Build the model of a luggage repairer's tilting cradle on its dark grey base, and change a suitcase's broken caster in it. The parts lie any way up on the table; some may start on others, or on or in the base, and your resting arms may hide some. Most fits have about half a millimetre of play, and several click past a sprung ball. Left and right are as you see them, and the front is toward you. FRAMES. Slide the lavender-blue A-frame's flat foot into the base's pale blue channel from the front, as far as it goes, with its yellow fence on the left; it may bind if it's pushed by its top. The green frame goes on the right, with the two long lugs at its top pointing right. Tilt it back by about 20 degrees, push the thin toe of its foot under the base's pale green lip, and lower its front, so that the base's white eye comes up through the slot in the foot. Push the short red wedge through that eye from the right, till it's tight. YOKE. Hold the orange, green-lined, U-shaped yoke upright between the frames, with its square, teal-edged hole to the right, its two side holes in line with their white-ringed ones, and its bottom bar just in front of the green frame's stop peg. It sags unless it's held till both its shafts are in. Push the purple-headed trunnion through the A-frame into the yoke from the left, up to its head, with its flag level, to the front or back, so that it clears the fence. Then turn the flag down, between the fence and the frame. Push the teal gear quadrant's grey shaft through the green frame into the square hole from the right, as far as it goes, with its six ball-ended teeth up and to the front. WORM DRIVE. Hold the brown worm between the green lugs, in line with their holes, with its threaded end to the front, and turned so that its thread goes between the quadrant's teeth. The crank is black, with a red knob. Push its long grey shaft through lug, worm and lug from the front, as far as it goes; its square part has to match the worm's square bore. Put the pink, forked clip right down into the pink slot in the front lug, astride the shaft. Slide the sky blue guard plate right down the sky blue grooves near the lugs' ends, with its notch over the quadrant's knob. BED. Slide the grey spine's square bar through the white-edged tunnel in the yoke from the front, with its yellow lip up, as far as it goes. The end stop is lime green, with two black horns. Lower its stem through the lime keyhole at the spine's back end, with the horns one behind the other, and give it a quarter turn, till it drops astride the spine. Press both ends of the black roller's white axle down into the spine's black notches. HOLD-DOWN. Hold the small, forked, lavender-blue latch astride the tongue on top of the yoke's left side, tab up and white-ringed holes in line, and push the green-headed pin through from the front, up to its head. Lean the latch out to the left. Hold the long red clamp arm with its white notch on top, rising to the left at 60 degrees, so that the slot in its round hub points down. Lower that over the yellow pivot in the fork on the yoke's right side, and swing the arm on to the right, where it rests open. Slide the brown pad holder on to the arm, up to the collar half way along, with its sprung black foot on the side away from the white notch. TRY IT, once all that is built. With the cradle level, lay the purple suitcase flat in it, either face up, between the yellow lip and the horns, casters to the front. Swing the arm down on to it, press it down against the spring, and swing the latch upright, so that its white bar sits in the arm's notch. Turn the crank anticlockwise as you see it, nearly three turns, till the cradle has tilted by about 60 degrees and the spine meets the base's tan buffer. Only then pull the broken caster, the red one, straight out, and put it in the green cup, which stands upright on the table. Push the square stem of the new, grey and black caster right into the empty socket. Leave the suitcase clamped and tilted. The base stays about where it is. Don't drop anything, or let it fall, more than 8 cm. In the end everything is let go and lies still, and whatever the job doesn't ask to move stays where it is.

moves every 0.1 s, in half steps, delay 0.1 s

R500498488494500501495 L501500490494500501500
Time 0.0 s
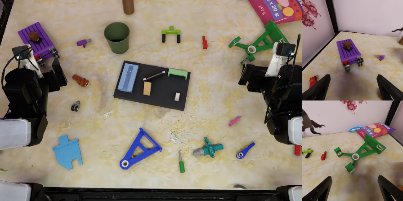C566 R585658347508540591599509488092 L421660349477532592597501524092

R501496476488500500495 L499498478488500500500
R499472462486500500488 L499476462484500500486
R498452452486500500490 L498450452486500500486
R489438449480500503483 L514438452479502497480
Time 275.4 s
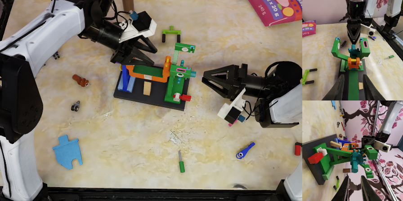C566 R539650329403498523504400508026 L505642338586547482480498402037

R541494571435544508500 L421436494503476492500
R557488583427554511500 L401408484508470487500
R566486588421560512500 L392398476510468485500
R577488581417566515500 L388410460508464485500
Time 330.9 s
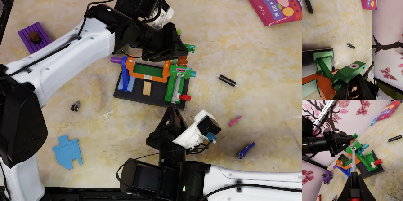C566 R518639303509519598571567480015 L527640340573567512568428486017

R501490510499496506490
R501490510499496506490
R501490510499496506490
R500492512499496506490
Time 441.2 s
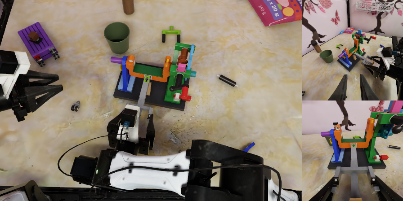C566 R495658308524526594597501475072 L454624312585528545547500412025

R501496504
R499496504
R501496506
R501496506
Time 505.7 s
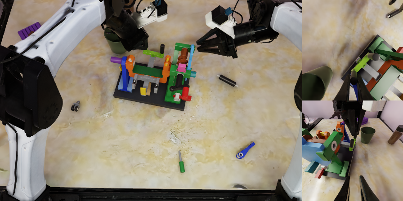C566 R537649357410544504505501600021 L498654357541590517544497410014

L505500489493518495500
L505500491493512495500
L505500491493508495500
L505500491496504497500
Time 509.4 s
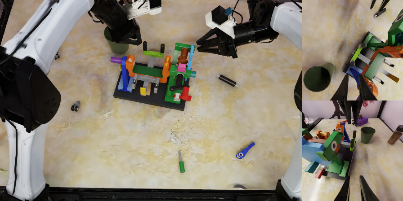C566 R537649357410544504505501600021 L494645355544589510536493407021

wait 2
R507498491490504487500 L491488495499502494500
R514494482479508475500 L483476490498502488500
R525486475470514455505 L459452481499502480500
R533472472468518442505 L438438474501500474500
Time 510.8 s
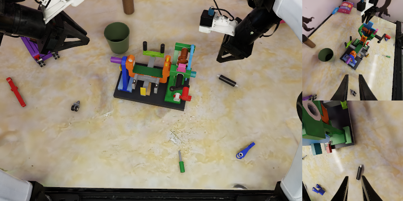C566 R552649348468595500542514590028 L465618335574562525539490408021

R565568502506528449500 L449506414535496455500
R547588506505520463500 L464520424536496463500
R535580508509514473500 L482528438530498470500
R528562511512510480500 L487530447527498476500
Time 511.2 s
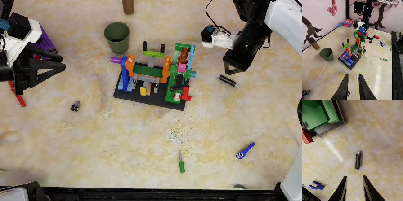C566 R561661343492600498554506584032 L456619319582542538544495410021

R521544509510506485500 L491526463520498481500
R517530504509504489500 L492528473512496486500
R511512509509504491500 L494520487507498489500
R507502511509502493500 L498514496503500492500
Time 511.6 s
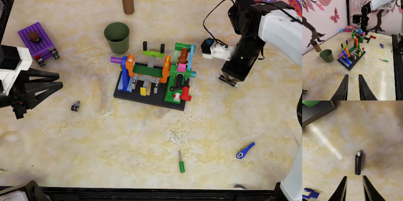C566 R563669341498600498556503582032 L455623312584532544547501412021

R506494515509502495500 L498508502499502494500
R506492513508502497500 L498512502
R505492509506502497500 L498512502495500495500
R507492509506502497500 L498512502495500495500
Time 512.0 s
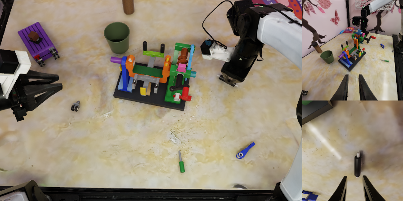C566 R563670342499600499557501582032 L454623312584530545546503411021

R505492507506502497500 L498512502495500495500
R505494507 L498512502496500497500
R502496504 L498506502
hold
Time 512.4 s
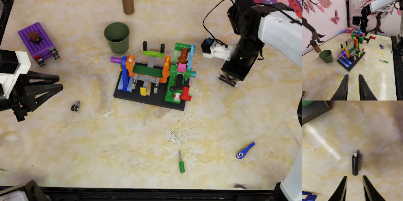C566 R564669343501600502557498582032 L454624312585529544546500411021

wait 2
R499510504
R497518508502500500500
R497524508
R497532506
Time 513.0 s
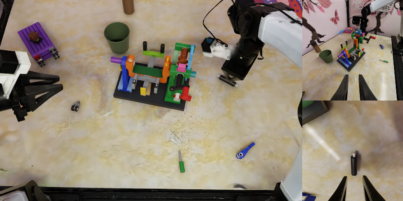C566 R564669344501600503558497582032 L454624312585529544546500411021

R496534502
R496538502
R498540500
R498542498
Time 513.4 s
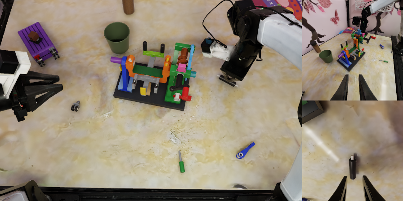C566 R564671345501600505558495581032 L454624312585529544546500411021

R498540498494500499500
R497542494492500499500
R499544492492500499500
R499542490490500499500
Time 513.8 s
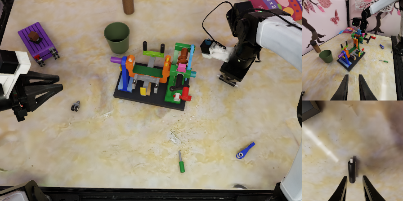C566 R564673345500600506558495581032 L454624312585529544546500411021

R499538492492500499500
R497532494492500499500
R497528494492500499500
R497528494492498499500
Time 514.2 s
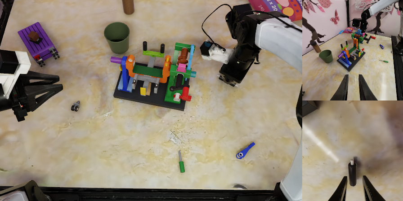C566 R564675345501600505558495581032 L454624312585529544546500411021

R499528494492498499500
R497522494494498499500
R498510498
hold
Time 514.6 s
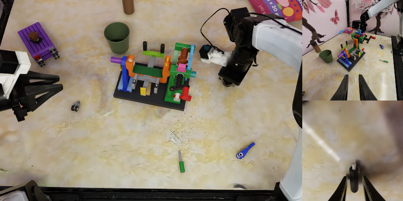C566 R564678344501600502558498581032 L454624312585529544546500411021

hold
R500500502500500502467
R500500500500500502467
R500500500500500500485
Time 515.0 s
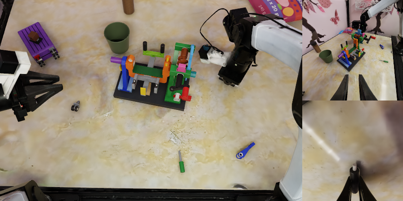C566 R564678344501600502558498581015 L454624312585529544546500411021

R500500500500500500485
R500500500500500500485
R501480494498500500490
R502460488494500501490
R501440494498500500490
R499424506502500502490
R499436506
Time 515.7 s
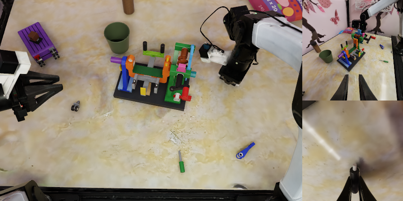C566 R564676344502600500558499581015 L454624312585529544546500411021

R500450502
R501464494
R501468496
R500468500
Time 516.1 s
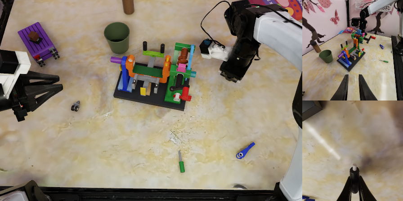C566 R563673344502600500558499581015 L454624312585529544546500411021

R500468500506500501490
R498470502506500501490
R499478504
R501490504
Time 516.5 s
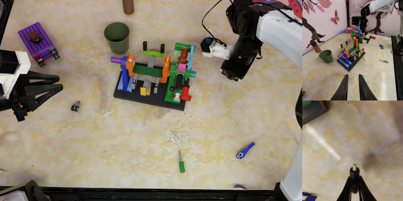C566 R563669344501600502558498581015 L454624312585529544546500411021

hold
R500504498
R500504500
R500506500
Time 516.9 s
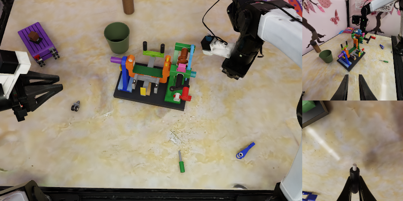C566 R563668344501600503558497581015 L454624312585529544546500411021

R500506500
R500504500
R500504500
R500504500
R500504500
R500504500
R500504500
R500504500
R500504498
R500504498
R500504498
R500504498
R500488500500500502490
R501470504504500501490
R498442512510500503490
R494414519517500504490
R496414517517500504490
R498402512519500504490
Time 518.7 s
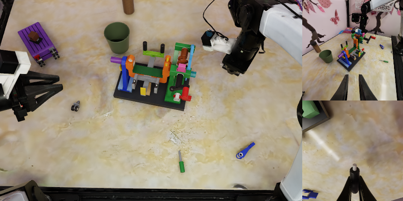C566 R563663346500600506558495581015 L454624312585529544546500411021

R497396508521500503490
R497390508521500503490
R499412504519500504490
R500410500519500504490
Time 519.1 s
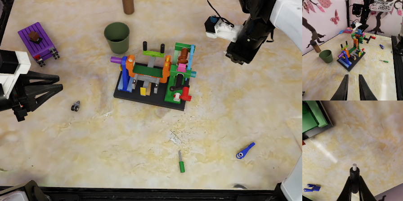C566 R562650348499599514558490581015 L454624312585529544546500411021

R501408496519500504490
R500392498523500503490
R500408500521500503490
R501406492521500503490
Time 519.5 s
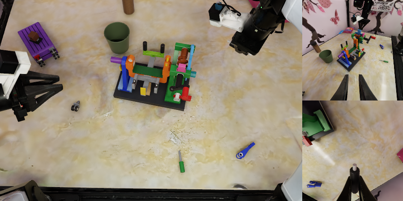C566 R562639349497598521558484580015 L454624312585529544546500411021

R502406486521500503490
R502396484523500505490
R502412488521500503490
R488410485521498505490
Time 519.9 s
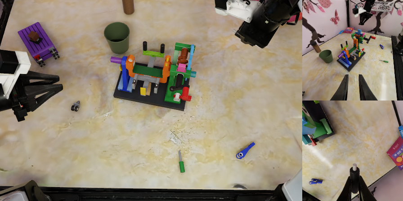C566 R562627348496596529558479578015 L454624312585529544546500411021

R474412483521496505490
R466406484523496505490
R442412485523492505490
R428422487521492507490
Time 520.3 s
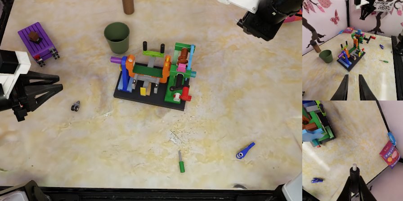C566 R559616347493593536556474578015 L454624312585529544546500411021

R420438492519492506490
R447458497513498504490
R446476501508498503490
R438492504506498501490
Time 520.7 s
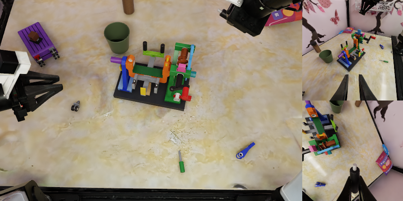C566 R546607344486589543551469580015 L454624312585529544546500411021

R420496504504494501490
R434496504506496501490
R438490502506498503490
R437490496506498503490
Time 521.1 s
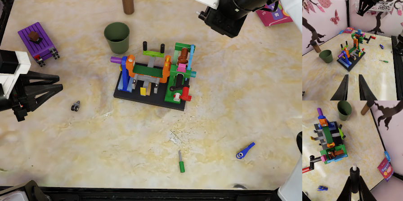C566 R534607343483589542546469583015 L454624312585529544546500411021

R423488494509496505490
R437494494506496503490
R438496492506498503490
R436494492506498503490
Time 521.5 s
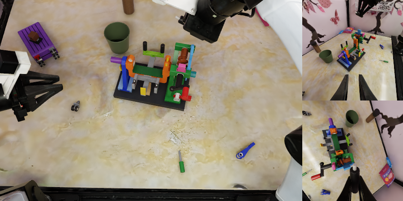C566 R523607340479589542541469586015 L454624312585529544546500411021

R424492486509496505490
R436494488507496505490
R442506485504496501490
R440512488502498500490
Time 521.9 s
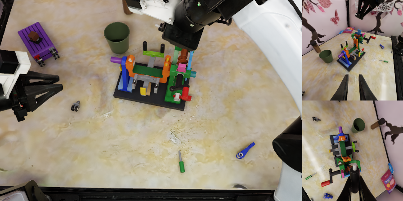C566 R513607336476588541536469588015 L454624312585529544546500411021

R429520483502496500490
R442516485
R456534489497498494490
R464550499493502491490
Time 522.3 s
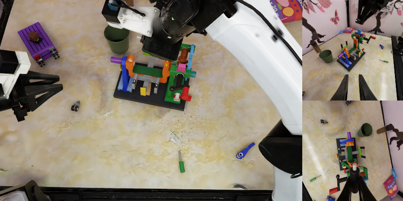C566 R503611331475589537531471591015 L454624312585529544546500411021

R460570499490500485490
R468556500493500489490
R480556499492502487490
R492556503490504485490
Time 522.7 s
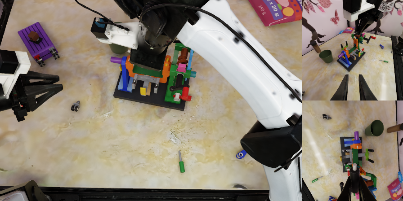C566 R498622330481593530527475593015 L454624312585529544546500411021

R495574505488504481490
R495562505490504485490
R498568502490502483490
R502566500490502483490
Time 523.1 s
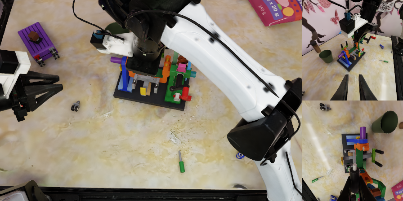C566 R497632331488597523525480595015 L454624312585529544546500411021

R504576498488502481490
R504576498488502481490
R502568498490502483490
R500552500495502489490
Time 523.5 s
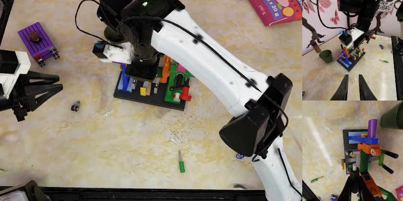C566 R497642331495598517524485596015 L454624312585529544546500411021

R502544500497502490490
R500538500499502492490
R496528502
R495524505
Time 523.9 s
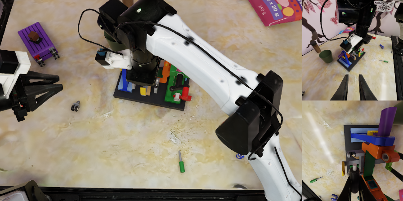C566 R498647330499599513524488596015 L454624312585529544546500411021

R495526505
R497526504
R497516504
R497508504
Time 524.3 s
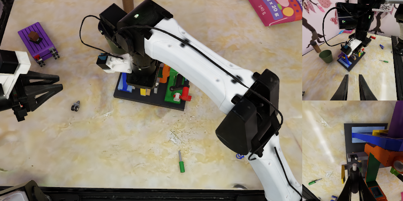C566 R498652330501599511523489597015 L454624312585529544546500411021

R496502502506502501490
R498496502506502501490
R498488502506502501490
R498486502506502501490
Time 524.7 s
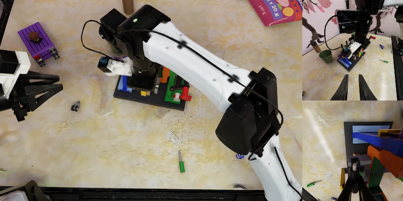C566 R498655330502599510523489597015 L454624312585529544546500411021

R498486502506502501490
R498486502506502501490
R498486502506502501490
R498486502506502501490
R498486502506502501490
R498488502
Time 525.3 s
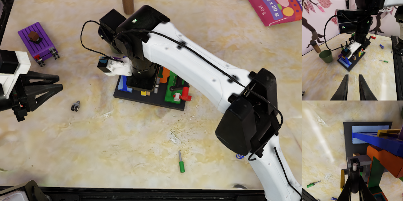C566 R498655330503599511524488596015 L454624312585529544546500411021

R500490502
R500494502
hold
hold
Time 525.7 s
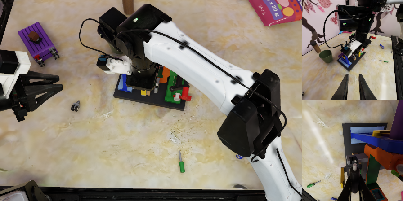C566 R498653330502599514525486596015 L454624312585529544546500411021

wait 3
R500508498500498500490
R498512496500496502490
R498510496
R496500499
R496492499
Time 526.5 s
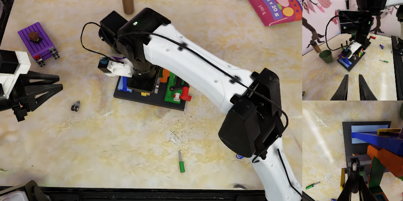C566 R498655330502599513525487596015 L454624312585529544546500411021

R498492496
R498494496
R498496496
R498496498
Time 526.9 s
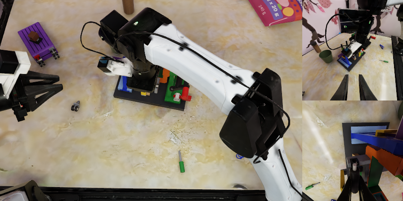C566 R498655330501599514524486596015 L454624312585529544546500411021

hold
hold
hold
R498498500
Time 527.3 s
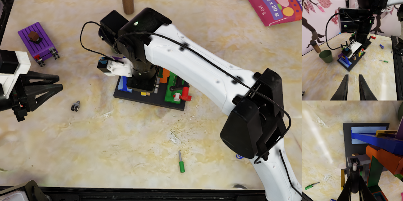C566 R498654330501599514523486596015 L454624312585529544546500411021

R498498498
R498500498
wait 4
R499502504
R499506508500502502490
R501510506
R503512506
R504512503
R504506503
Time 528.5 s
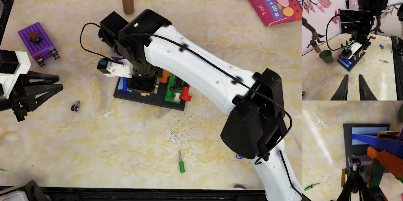C566 R498655329501599514523486596015 L454624312585529544546500411021

R503504506
R502502504
R502504504
R502504504
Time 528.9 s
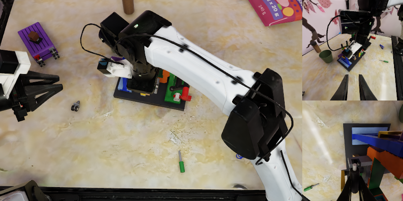C566 R498656329501599515523486596015 L454624312585529544546500411021

R502504504
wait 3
R502502500498500500514
R500500500498500500506
R502500500
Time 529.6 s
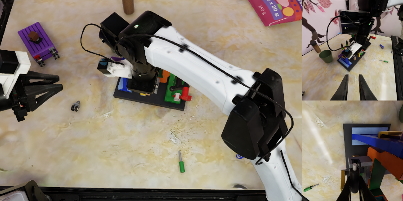C566 R498656330500599515523486596020 L454624312585529544546500411021

hold
hold
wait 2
R507484489497500494500
R511468478495500493500
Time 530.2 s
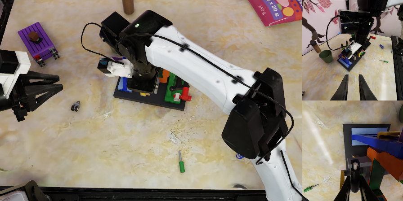C566 R498656330500599514524486596021 L454624312585529544546500411021

R502444486498498496500
R493434495502500500500
R494456497
R499500492495500495500
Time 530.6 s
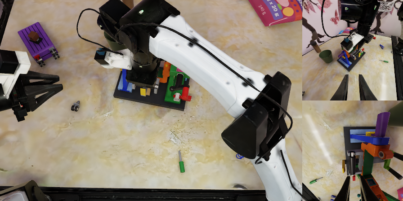C566 R497643330496598518524484596021 L454624312585529544546500411021

R506536485488500487500
R502540488490500487500
R499538492493500491500
R495534495495500493500
